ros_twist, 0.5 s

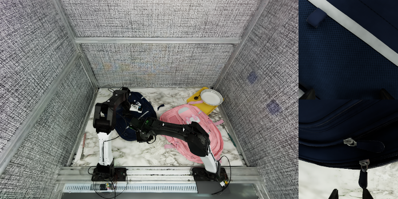R 197 106 67, 8 17 -98, 21 -97 -15, 29. L 418 198 46, 0 -29 -96, -98 18 -5, 76. Camera -127 65 886, 64 0 -77, 0 -100 0

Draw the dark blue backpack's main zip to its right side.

right_twist: {linear: {x: -0.001, y: 0.000, z: -0.028}, angular: {x: 0.00, y: 0.00, z: 0.01}}
right_gripper: {position: 0.028}
left_twist: {linear: {x: 0.000, y: 0.000, z: 0.000}, angular: {x: 0.00, y: 0.01, z: 0.00}}
left_gripper: {position: 0.076}
